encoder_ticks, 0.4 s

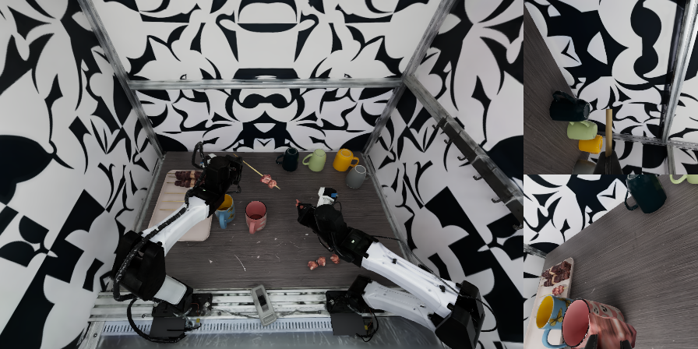R joints 44 55 40 -14 20 55, 272 -118 216, 83 34 -45, -2 -79 -62, 17. L joints -26 87 64 9 -7 -86, 446 106 278, 91 -33 -26, 21 -18 96, 3. Camera -128 41 909, 62 -2 -78, -2 -100 1
2554,2676,2504,1885,2275,2670,17,1753,3032,2772,2153,1966,1071,3

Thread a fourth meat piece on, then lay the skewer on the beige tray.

2664,2707,2409,2288,2436,2715,14,1753,3032,2772,2153,1966,1071,0
